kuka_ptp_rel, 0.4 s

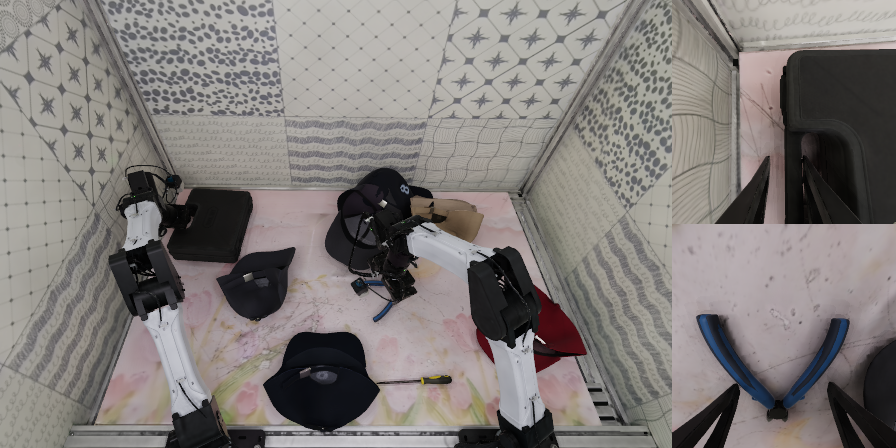R joints 30 125 98 -60 -4 -88, 366 -80 27, -1 9 -100, 89 46 3, 92. L joints 24 149 134 -44 15 25, 586 517 42, 56 -5 -83, -8 -100 0, 34. Camera -109 69 884, 63 -1 -78, 0 -100 1

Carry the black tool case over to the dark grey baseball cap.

R: PTP_REL {A1 0.07, A2 -0.06, A3 0.15, A4 -0.16, A5 0.00, A6 0.07}
R: GRIP(92.2)
L: PTP_REL {A1 -0.66, A2 1.45, A3 4.22, A4 -0.91, A5 0.22, A6 -1.01}
L: GRIP(24.1)
